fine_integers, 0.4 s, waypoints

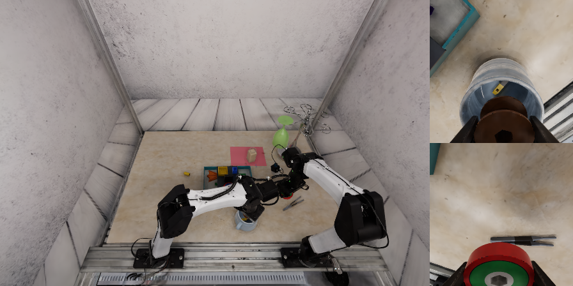R 248 -260 107, 0 0 -100, 51 -86 0, 62. L 155 -74 108, 12 -13 -98, -69 -72 1, 49. Camera -144 76 886, 67 0 -74, 0 -100 0
24786,-26028,10700,30265,8353,-86,6175,15524,-7408,10837,28320,-11399,2531,4895

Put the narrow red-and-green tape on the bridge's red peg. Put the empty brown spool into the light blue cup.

24781,-26001,10699,30261,8369,-87,2085,15680,-7185,11955,28288,-11404,2984,620
